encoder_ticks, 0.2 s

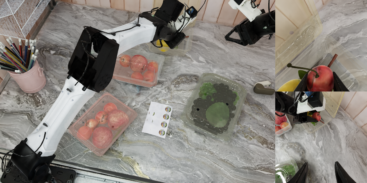R joints 4 122 112 -52 -31 -43, 508 -187 179, 37 54 -76, 81 -58 -2, 50. L joints -28 152 132 -24 -1 19, 596 -14 53, 64 -32 -70, -64 -73 -25, 39. Camera -111 6 720, 53 10 -84, 19 -98 1
2093,3433,3325,1458,1694,1563,50,1728,3779,3546,1772,2040,2260,39

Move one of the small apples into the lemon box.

2093,3433,3325,1458,1694,1563,50,1733,3786,3555,1785,2039,2264,36
